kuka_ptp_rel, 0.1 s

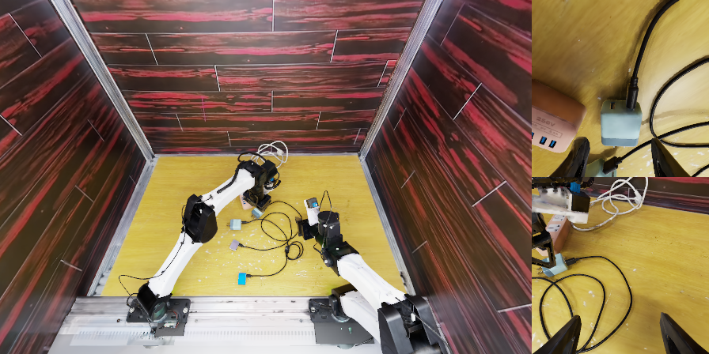R joints 15 57 18 9 -2 -1, 297 -211 120, 82 27 -51, 32 -95 0, 73. L joints -40 149 143 -82 1 -2, 384 -21 54, 2 -1 -100, -63 -78 0, 57. Camera -128 -64 891, 63 1 -78, 0 -100 -1

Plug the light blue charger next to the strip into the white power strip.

R: GRIP(72.5)
L: PTP_REL {A1 -0.05, A2 0.14, A3 -0.71, A4 0.81, A5 -0.01, A6 0.17}
L: GRIP(55.5)
